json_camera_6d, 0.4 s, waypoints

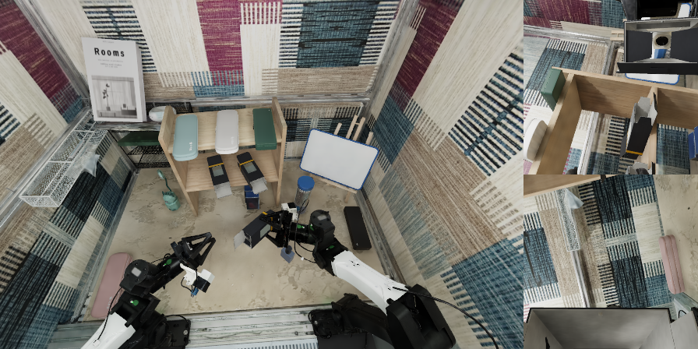R 7 164 722, -96 -16 23, 1 79 61, 61. L -155 191 649, 79 -54 30, 16 65 75, 31. Camera 900, 0 -64 -77
{"right": {"position": [0.007, 0.164, 0.722], "rotation": [0.279, -0.589, 0.758, 0.009, 0.791, 0.612], "gripper": 0.061}, "left": {"position": [-0.155, 0.191, 0.649], "rotation": [0.596, 0.538, -0.596, 0.164, 0.645, 0.746], "gripper": 0.031}}

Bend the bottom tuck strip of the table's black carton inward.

{"right": {"position": [0.005, 0.155, 0.712], "rotation": [0.096, -0.652, 0.752, -0.002, 0.755, 0.656], "gripper": 0.058}, "left": {"position": [-0.137, 0.216, 0.639], "rotation": [0.434, 0.636, -0.638, 0.128, 0.657, 0.743], "gripper": 0.031}}
